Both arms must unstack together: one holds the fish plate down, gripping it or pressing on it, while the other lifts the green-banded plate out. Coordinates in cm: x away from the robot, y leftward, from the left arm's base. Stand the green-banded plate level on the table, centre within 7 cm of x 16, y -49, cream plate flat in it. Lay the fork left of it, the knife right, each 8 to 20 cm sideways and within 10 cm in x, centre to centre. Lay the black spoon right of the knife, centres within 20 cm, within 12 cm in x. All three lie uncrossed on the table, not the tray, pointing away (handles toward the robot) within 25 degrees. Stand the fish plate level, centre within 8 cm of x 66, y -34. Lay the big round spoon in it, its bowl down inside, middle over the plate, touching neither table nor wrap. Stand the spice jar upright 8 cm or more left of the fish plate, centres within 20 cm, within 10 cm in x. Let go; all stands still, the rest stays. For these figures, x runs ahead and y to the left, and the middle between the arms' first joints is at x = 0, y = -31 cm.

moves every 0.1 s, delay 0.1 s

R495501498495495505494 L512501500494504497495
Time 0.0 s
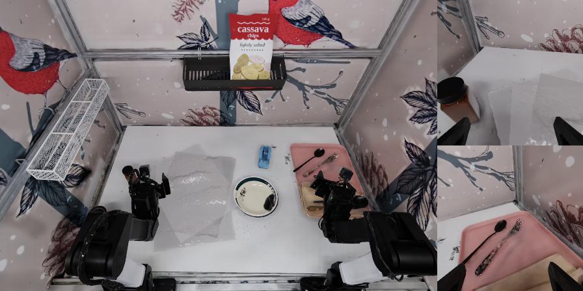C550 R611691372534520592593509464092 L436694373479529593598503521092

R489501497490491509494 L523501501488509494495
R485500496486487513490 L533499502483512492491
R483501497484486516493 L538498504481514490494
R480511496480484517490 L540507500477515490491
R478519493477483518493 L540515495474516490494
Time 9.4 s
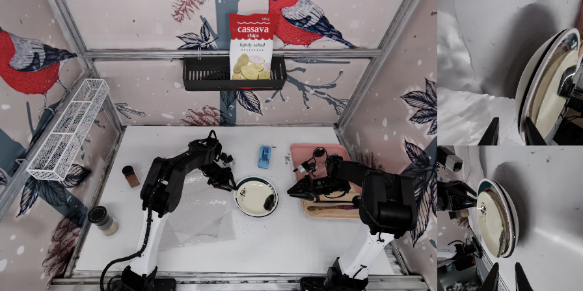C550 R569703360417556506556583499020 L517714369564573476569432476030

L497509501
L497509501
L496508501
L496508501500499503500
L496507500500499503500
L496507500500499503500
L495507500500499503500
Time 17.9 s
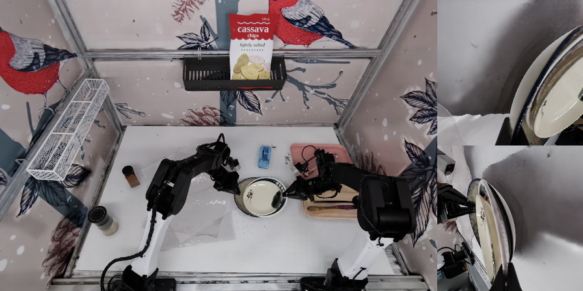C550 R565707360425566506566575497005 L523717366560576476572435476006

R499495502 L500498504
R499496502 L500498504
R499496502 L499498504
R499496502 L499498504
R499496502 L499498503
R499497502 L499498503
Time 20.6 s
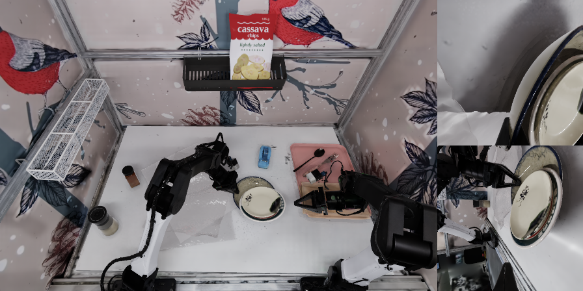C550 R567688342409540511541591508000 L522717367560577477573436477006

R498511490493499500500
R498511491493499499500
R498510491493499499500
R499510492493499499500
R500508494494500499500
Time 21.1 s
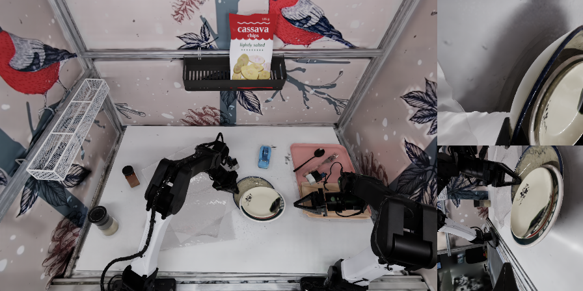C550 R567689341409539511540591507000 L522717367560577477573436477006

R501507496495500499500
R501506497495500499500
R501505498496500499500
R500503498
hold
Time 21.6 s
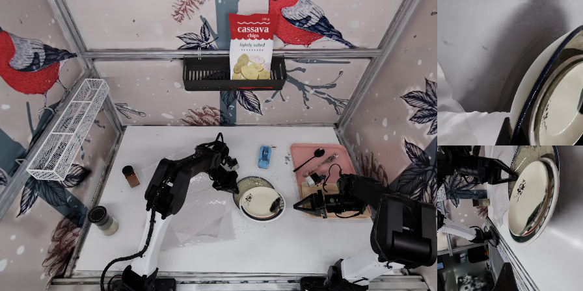C550 R567691340409541509541591503000 L522717367560577477573436477006

hold
hold
hold
hold
R503505503494502497514
R507512506488505493508
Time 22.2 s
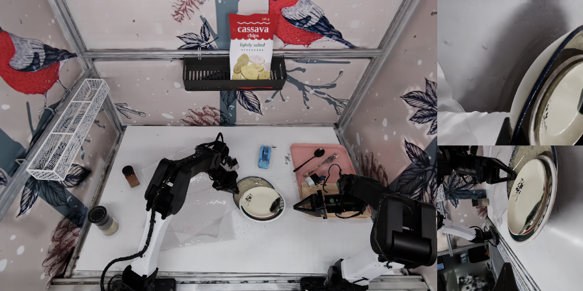C550 R567691339409541508541591501003 L522717367560577477573436477006

R510518509483507490508
R512521513481508489500
R512521516482508488507
R511519517485507489506
R508516515488506490500
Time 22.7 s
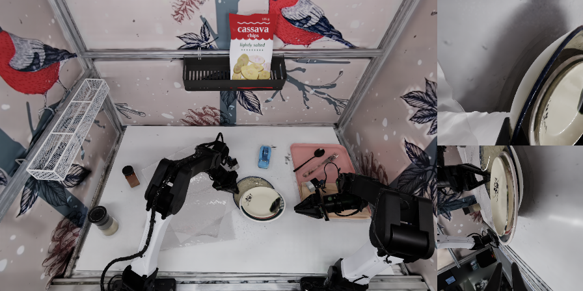C550 R570698341415552504550583474015 L522717367560577477573436477006

R503513512493504493500
R500511510497503495500
R498509510501501496500
R497510509501501497500
R496511506
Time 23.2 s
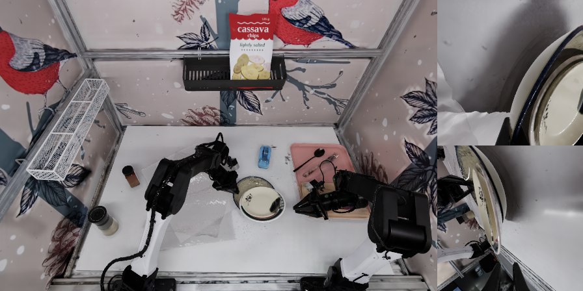C550 R570702343418558502553577465015 L522717367560577477573436477006

R495511505
R497508505
R498505506
R500503506
R500503505
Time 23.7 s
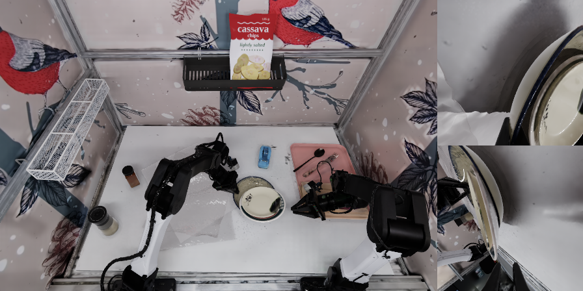C550 R569704343419558502554576464015 L522717367560577477573436477006

R500503504
R500503504
R499502504
R499501503
hold
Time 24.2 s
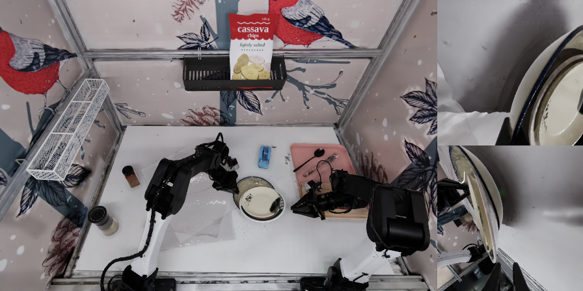C550 R569705343419559503554577466015 L522717367560577477573436476006

hold
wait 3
R499498504502500500500
R498497508503500500500
R497496510504501500500
R497495512505501500500
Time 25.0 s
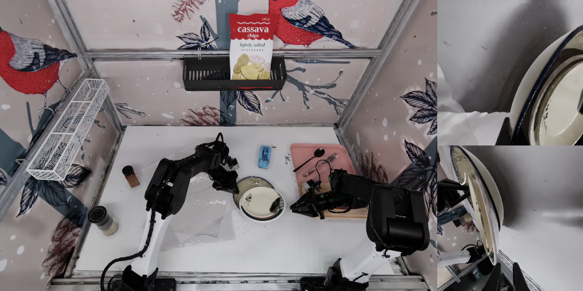C550 R569705344419559503555577467015 L522717367560577477573436476006

R498495511505501500500
R497495510505501500505
R495496510505501500505
R493496510505500500500
R495496507504500501500
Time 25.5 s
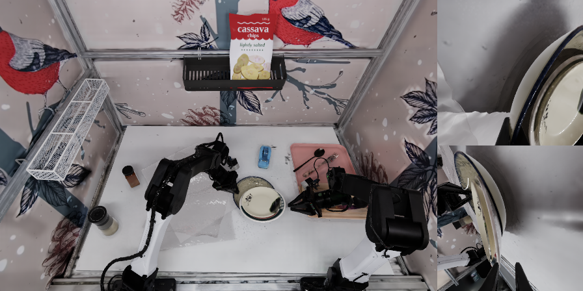C550 R567705347420559505555577468020 L522717367560577477573436476006

R498496505503501501500
R500495504
R499495503
R499495502
R499495502
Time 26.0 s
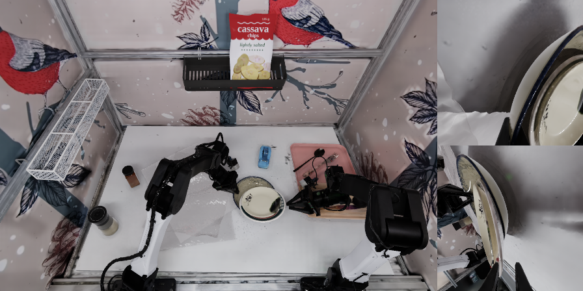C550 R567705348420560506555577469020 L522717367560577477573436476006

R499495501
R499496501
R499496500
R499497500
R499498500
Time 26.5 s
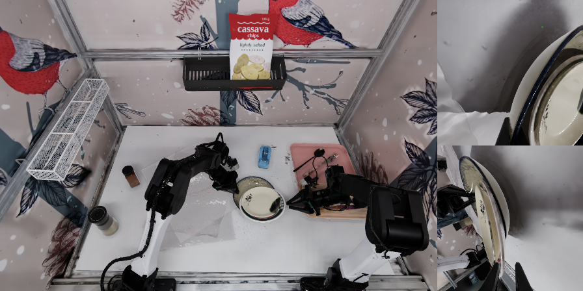C550 R567705348420559507555578470020 L522717367560577477573436476006

hold
hold
hold
R498503500
R495506500
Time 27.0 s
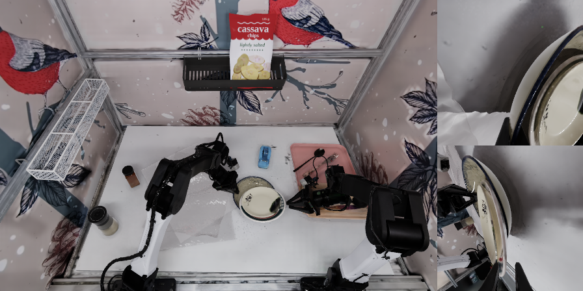C550 R566704348419559508554579470020 L522717367560577477573436476006

R492508500
R489509501
R489509503
R491508504
R493507505
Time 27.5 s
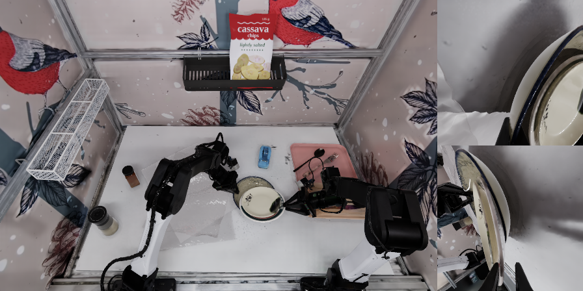C550 R563707348419559507554578470020 L522717367560577477573436476006

R493507504
R493508503
R492508502
R495507502
R497506502
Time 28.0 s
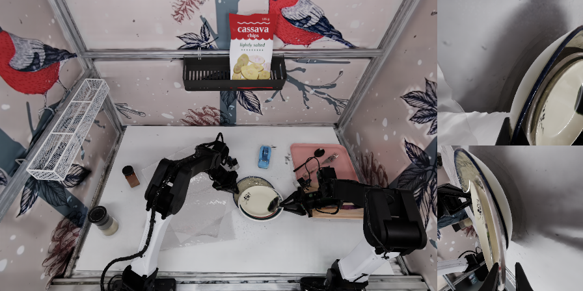C550 R560708348419558508554579471020 L522717367560577477573436476006

R499505502
R499505501
R499505500499499499481
R498504500499499499481
R499504500499499499493
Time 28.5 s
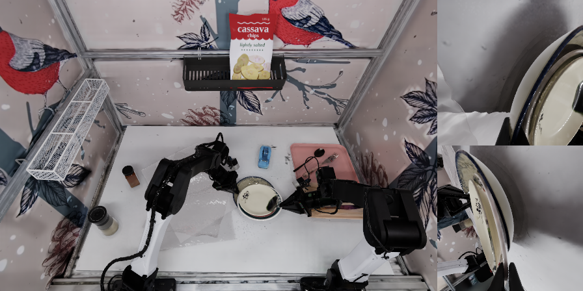C550 R560708349419558509554579471005 L522717367560577477573436476006

R499504500
R499504500
R499504500
R500504500
R500503500
R501503499
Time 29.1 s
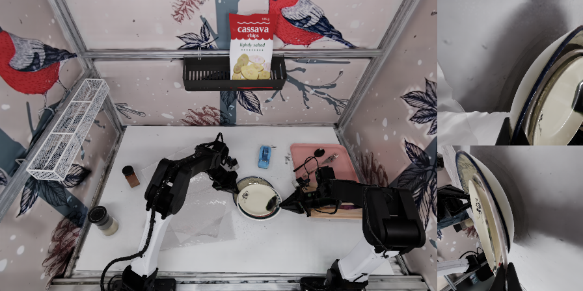C550 R560709349418557508553580471005 L522717367560577477573436476006

R501503499
R501502499
R501502499
R501502499
R501502498
R501502498
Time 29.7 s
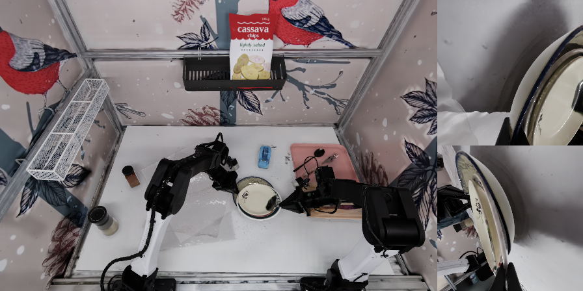C550 R560709349419558508553579471005 L522717367560577477573436476006

R501502498
R501502498
R501502498
R501502498
R501502498
R501502499
R501502498
R501502498
R501502499
R501502499
R501502499
R501501499499500499514
R500501499499500499508
R500500499499501500505
R500496501499502503500
R500497501499502503500
R500497501499502503500
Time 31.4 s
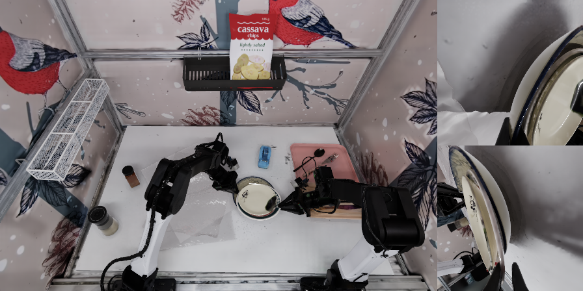C550 R560710349420560506557578472013 L522717367560577477573436477006

R500497501499502503500
R498499502499502503500
R496502502499502502500
R495502502499502502500
R494504504
R492505504
R492505504
R494503504
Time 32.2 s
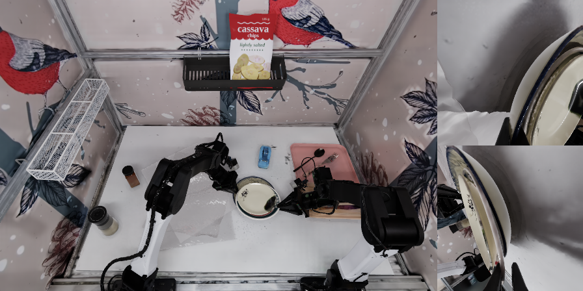C550 R558711348420560507555578470013 L522717367560577477573436477006

R497502505
R498502504
R498502504
R498501504501500501488
R498501504501500501488
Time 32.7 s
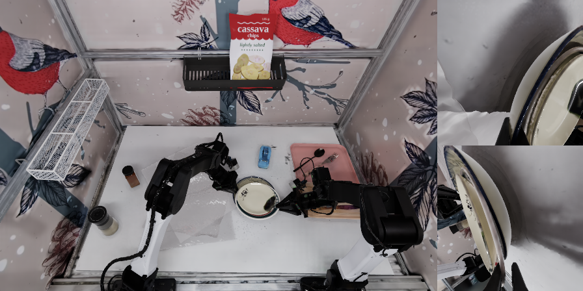C550 R557710349419558507553579470006 L522717367560577477573436477006

R500503502501500499495
R500503502501500499495
R500503502501500499495
R500503501
R500503501
R500503501
R500503501
R500503501
R500503501
R500503501
R500503501
R500503501
R500503501
R502497501505501501495
R505492500510502504495
R507486498514503506495
R510481497516503507495
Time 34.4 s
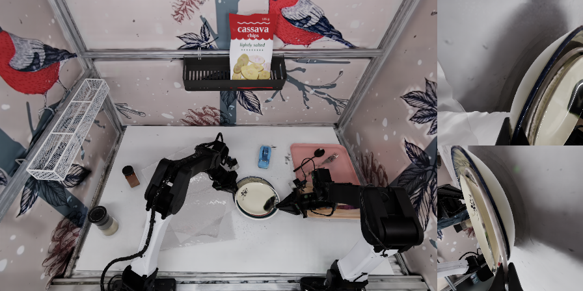C550 R557710348417555511551582473006 L522717367560577477573436476006

R512478492514501508495
R512476489513498510495 L497500502
R510477481512495510496 L496500503
R508478472510493511496 L495500502
R504479464509491510496 L496500502
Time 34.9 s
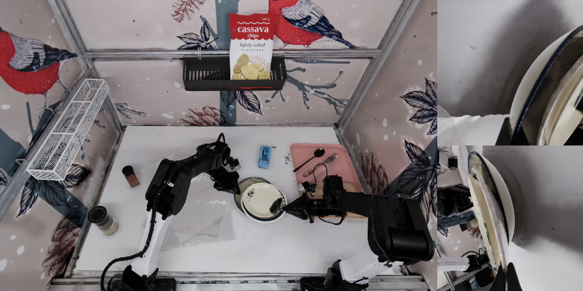C550 R563708343415550517546586477005 L523717366560576477572436475006

R502480462509490508496 L496500502
R501481461508490507496 L498500501
R501482461508491506496
R502483461507492506496 L501500497
R503484461506493506496 L502500497
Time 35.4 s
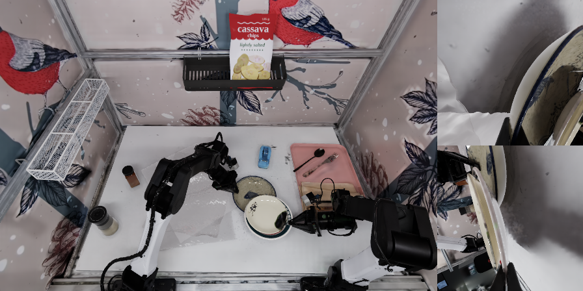C550 R566707329412547510545588484005 L521717368560577478573436477006

R503485461506494506496 L502500497
R503486462505494506496 L502500497
R500492470505495507496 L502500497
R498496481506497509496 L501500498
R496502492505500510496 L499489499
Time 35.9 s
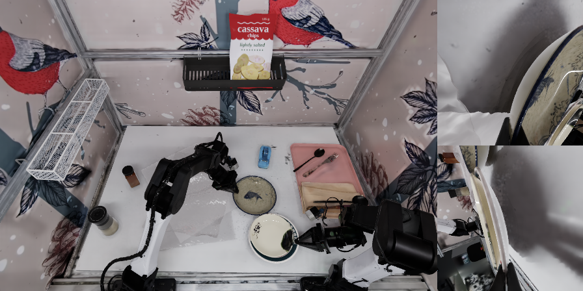C550 R568711314412548501548587489005 L521717368560577478573436477006

R496506500505503509496 L498478500500501498495
R497508507507504508496 L497467503
R498509511508505507496 L496460505501500496495
R499507513507506506496 L489460514501493496495
R501508513507505504496 L481463520502487496495
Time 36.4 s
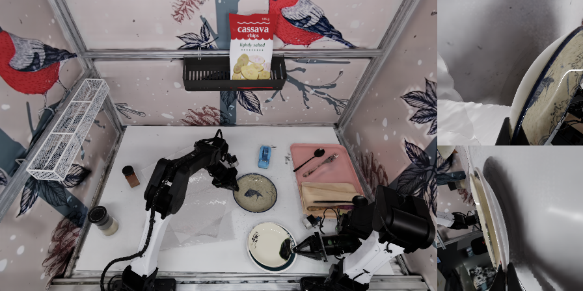C550 R567717311409542499542590489005 L521711369562575477573434479006

R502505512506504502496 L475471527501481497495
R503502512505504501496 L473480531501477497495
R504502511505503499496 L474488532501475498495
R504502511505503499496 L476492533501474498495
R504502511505503499496 L479492537503474498495
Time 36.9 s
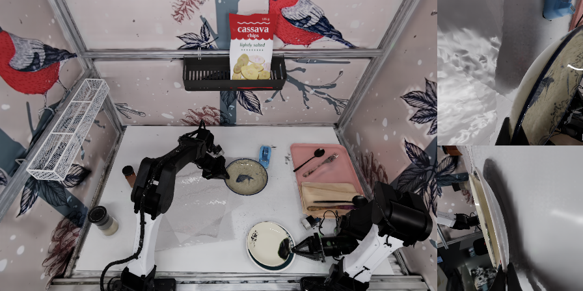C550 R566717311408540500540591489005 L510706379567574493574433502006

R504502511505503499496 L480490542505473499495
R504502511505503499496 L484489547506472500495
R504502511505503499496 L487489550507471502495
R504502511505503499496 L494490553507471503495
R504502510505503499496 L499492555507470503495
